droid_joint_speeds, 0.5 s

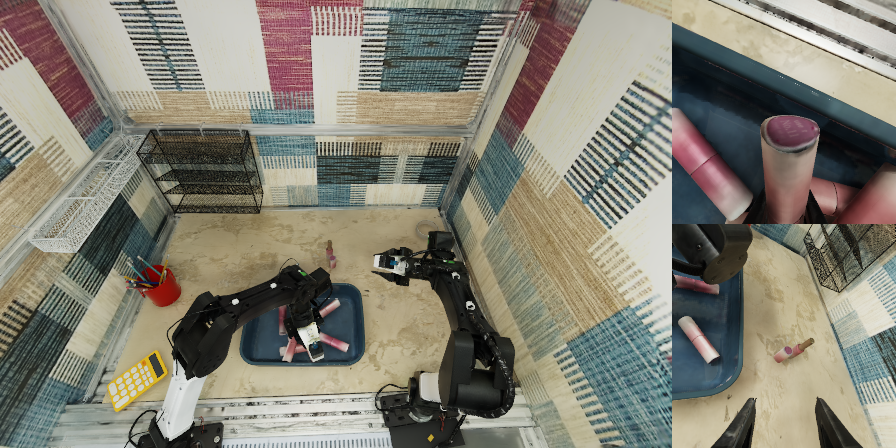R joints -15 76 55 -33 -59 -86, 331 -245 205, 51 75 -43, 82 -26 51, 44. L joints -52 124 97 -72 19 114, 192 -27 46, -36 -9 -93, -27 96 2, 24. Camera -116 -48 911, 65 -10 -75, -14 -99 2

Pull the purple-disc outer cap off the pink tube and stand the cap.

[0.00, 0.00, 0.00, 0.00, 0.00, 0.00, 0.53, -0.10, -0.46, -0.15, 0.08, -0.22, -0.38, 1.00]
